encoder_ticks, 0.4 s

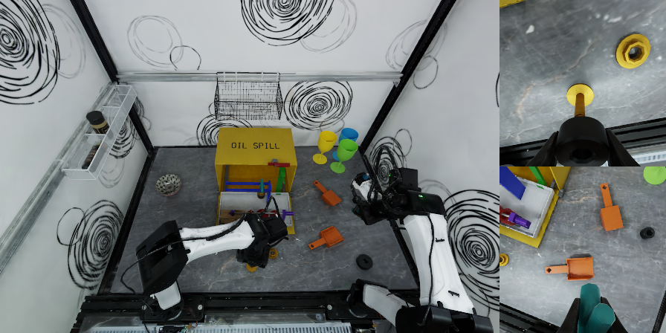R joints -13 64 68 -70 -15 -30, 244 -313 230, 43 16 -89, 35 -94 0, 21. L joints -63 97 67 -60 0 -50, 133 39 82, -2 0 -100, -25 -97 0, 44. Camera -119 63 901, 64 -2 -77, -1 -100 1
1898,2773,2821,1247,1883,1706,21,1329,3157,2815,1361,2053,1483,44

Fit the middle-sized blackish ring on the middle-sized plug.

1898,2773,2821,1247,1883,1706,9,1329,3151,2808,1361,2053,1484,32
